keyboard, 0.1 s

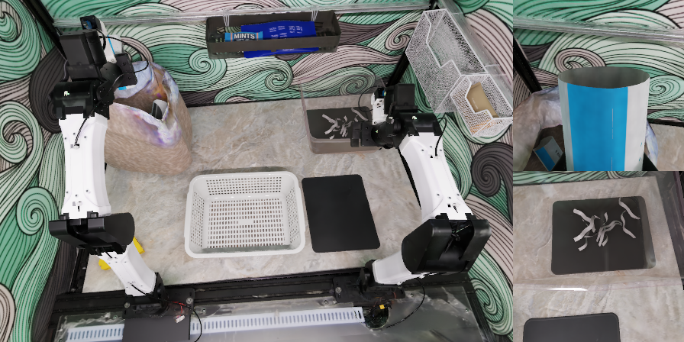R 316 683 493, 0 85 52, 100 0 -1, 92. L -352 489 580, -17 45 88, 98 -3 20, 43. Camera 919, -1 87 49, 100 2 0

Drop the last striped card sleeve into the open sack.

L> a7 f6 q1 x2
